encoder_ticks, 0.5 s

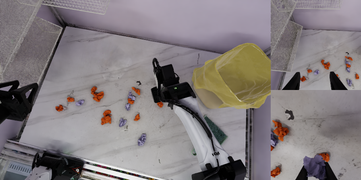R joints 28 124 106 -57 -1 -1, 425 -73 87, 22 12 -97, 48 -88 0, 26. L joints 2 63 93 -67 -2 0, 279 321 390, 80 5 -59, 6 -100 -1, 46. Camera 234 1 770, 25 6 -97, 22 -98 0
2365,3458,3249,1402,2037,2039,26,2076,2759,3103,1288,2030,2042,46

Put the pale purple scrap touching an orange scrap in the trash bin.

2292,3287,3250,1368,2072,2075,22,2076,2759,3103,1288,2030,2042,47
